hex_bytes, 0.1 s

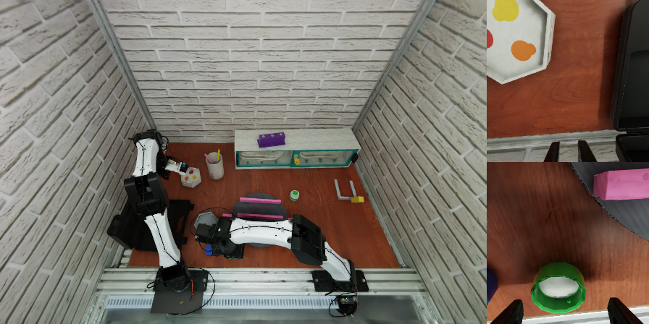R -55 842 210, 2 100 -1, 99 -2 -12, 68. L -359 757 526, -1 100 0, -8 0 -100, 16. Camera 879, 0 78 63, 100 0 0

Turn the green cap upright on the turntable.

80480082D8007FE80739F800800800800800800CF4
